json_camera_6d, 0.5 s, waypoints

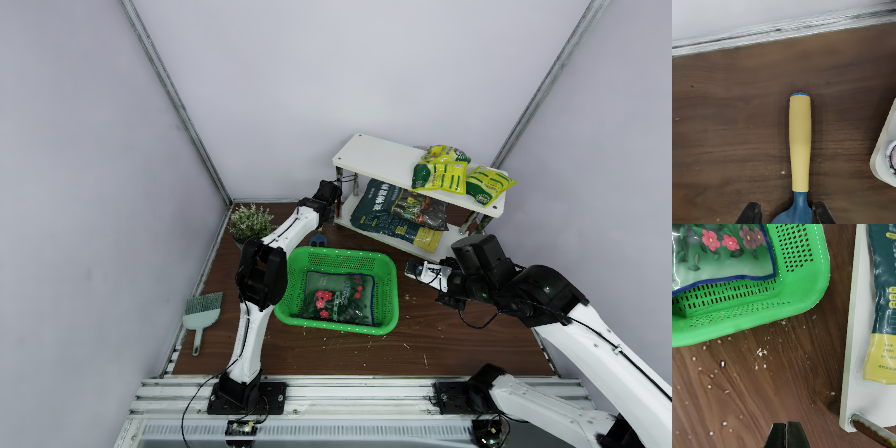R 241 144 592, -24 16 96, 35 -90 24, 0. L -65 -37 910, -12 -2 99, 99 12 12, 29. Camera 792, -1 -65 -76
{"right": {"position": [0.241, 0.144, 0.592], "rotation": [-0.903, -0.397, -0.163, 0.354, -0.904, 0.241], "gripper": 0.000}, "left": {"position": [-0.065, -0.037, 0.910], "rotation": [0.126, -0.992, -0.007, 0.985, 0.125, 0.118], "gripper": 0.029}}

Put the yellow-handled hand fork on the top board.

{"right": {"position": [0.241, 0.144, 0.593], "rotation": [-0.903, -0.397, -0.164, 0.354, -0.904, 0.239], "gripper": 0.000}, "left": {"position": [-0.058, 0.002, 0.935], "rotation": [0.106, -0.983, 0.147, 0.989, 0.119, 0.082], "gripper": 0.040}}
